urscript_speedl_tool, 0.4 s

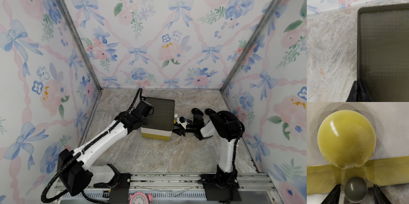R 155 833 445, -94 27 21, 23 5 97, 50. L -64 636 420, 2 73 68, 98 10 -14, 5. Camera 859, 1 77 64, 100 -1 0

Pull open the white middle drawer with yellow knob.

speedl(in_tool([0.084, -0.004, -0.086, 0.02, -0.22, 0.00]), a=5) # right
rq_move(117) # right
speedl(in_tool([-0.001, -0.002, -0.003, 0.03, 0.02, 0.00]), a=5) # left
rq_move(255) # left
